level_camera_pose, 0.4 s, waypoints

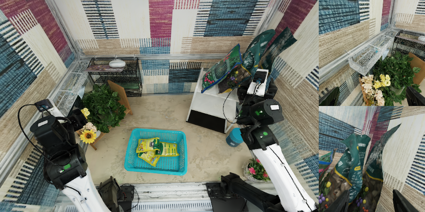R 396 352 412, 50 -26 82, 78 -27 -56, 64. L -376 420 298, -54 21 81, 83 0 55, 94. Camera 895, -1 78 63, 100 1 0
R599588353550474582578473444064 L406605324446521581583500555094

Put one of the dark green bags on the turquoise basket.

R603580354549465579581486443064
